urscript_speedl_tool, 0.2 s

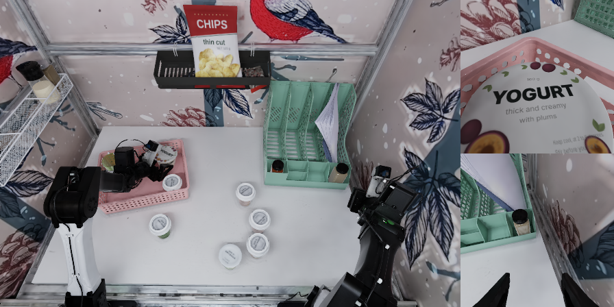R 416 691 408, 25 59 77, 95 1 -31, 54. L -266 835 640, 58 46 67, 77 -4 -64, 67. Camera 877, 0 77 64, 100 0 0

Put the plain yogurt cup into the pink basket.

speedl(in_tool([0.000, 0.000, 0.000, 0.00, 0.00, 0.00]), a=5) # right
rq_move(93) # right
speedl(in_tool([0.002, -0.001, 0.001, 0.00, 0.01, 0.01]), a=5) # left
rq_move(67) # left
